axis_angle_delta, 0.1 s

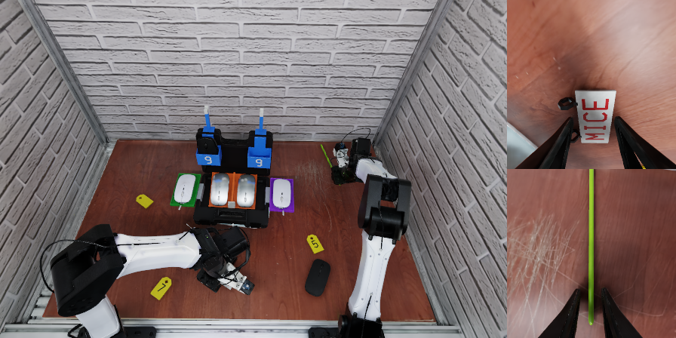R 554 -382 15, 49 9 -87, 18 -98 0, 29. L 179 42 18, 12 -8 -99, -85 51 -14, 60. Camera -119 -43 881, 63 -1 -77, 0 -100 2

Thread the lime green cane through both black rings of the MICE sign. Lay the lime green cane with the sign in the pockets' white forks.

right position: 0.0 0.0 0.0; rotation: -0.86 0.18 -0.48 0.1; gripper: 2.8
left position: 0.0 0.0 0.0; rotation: -0.55 0.83 -0.13 0.1; gripper: 6.0
